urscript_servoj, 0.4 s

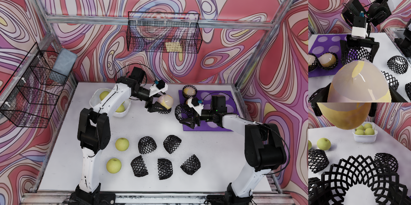R joints 6 103 58 2 -62 -39, 390 -115 146, 25 91 -33, 96 -27 0, 89. L joints -21 122 111 -52 63 58, 396 -12 230, -12 -91 -39, -99 11 4, 75. Camera -121 54 886, 62 -2 -78, 1 -100 3
servoj([0.1043, 1.8014, 1.0133, 0.0404, -1.0843, -0.6790]) # right
rq_move(18) # right
servoj([-0.3740, 2.1310, 1.9450, -0.9072, 1.1038, 1.0036]) # left
rq_move(54) # left

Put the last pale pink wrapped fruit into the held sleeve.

servoj([0.1181, 1.7964, 1.0062, 0.0564, -1.1445, -0.6678]) # right
rq_move(46) # right
servoj([-0.3763, 2.1257, 1.9638, -0.9207, 1.1297, 1.0118]) # left
rq_move(60) # left
